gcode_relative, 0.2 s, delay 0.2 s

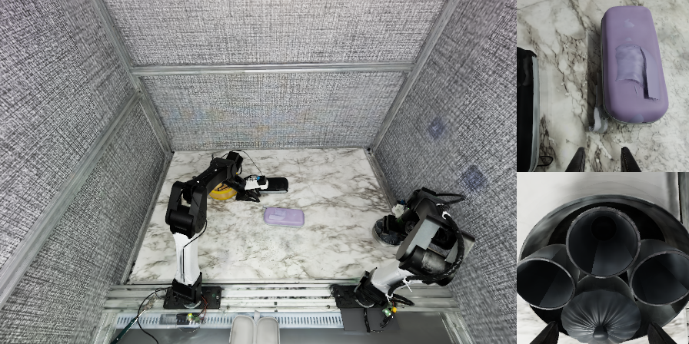R 202 -461 62, 1 1 -100, -34 -94 -1, 66. L 364 70 99, -11 -68 -72, -99 13 3, 26. Camera -144 50 885, 64 2 -77, 0 -100 -2

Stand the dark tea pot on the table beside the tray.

T1 G91 G1 X0.2 Y0.0 Z-5.4 A0.0 B0.0 C0.0 S65.3
T2 G91 G1 X0.0 Y0.0 Z0.0 A0.0 B0.0 C0.0 S26.3
